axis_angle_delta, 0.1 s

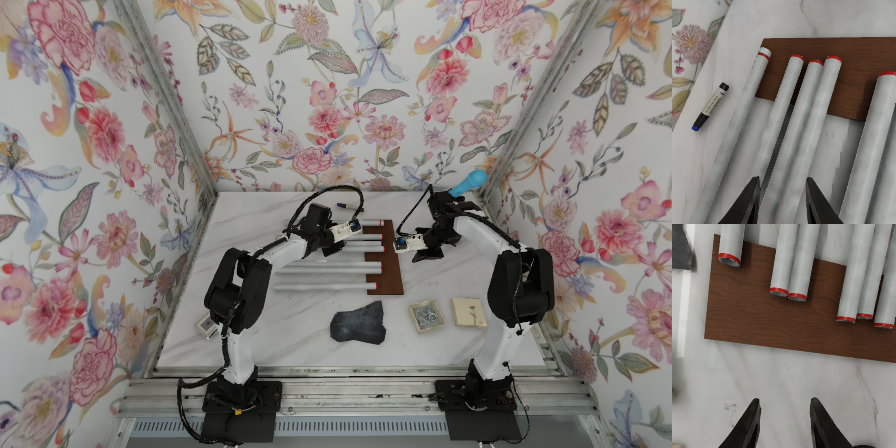R 381 -191 103, 9 34 -94, 98 15 15, 35. L 445 40 105, 49 -53 -69, -87 -31 -38, 33. Camera -133 63 887, 63 0 -77, -1 -100 0

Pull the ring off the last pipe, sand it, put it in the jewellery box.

right position: 3.7 1.3 0.4; rotation: 0.81 -0.42 -0.42 4.9; gripper: 3.6
left position: 1.8 -0.5 -0.1; rotation: -0.14 0.02 -0.99 6.9; gripper: 3.3
